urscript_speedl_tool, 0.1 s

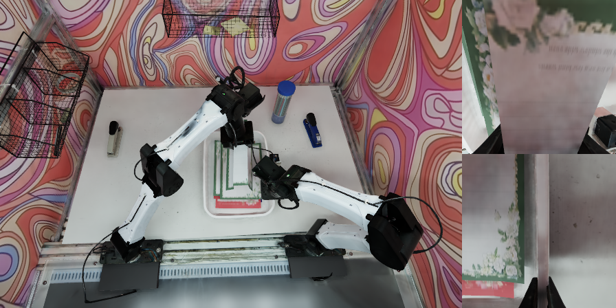R 155 833 316, 0 95 30, 100 -1 4, 10. L 41 716 431, 21 98 2, 98 -21 3, 51. Camera 900, 1 87 49, 100 -1 0

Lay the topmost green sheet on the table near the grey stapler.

speedl(in_tool([0.000, 0.000, 0.000, 0.00, 0.00, 0.00]), a=5) # right
rq_move(246) # right
speedl(in_tool([0.000, 0.000, 0.000, 0.00, 0.00, 0.00]), a=5) # left
rq_move(129) # left
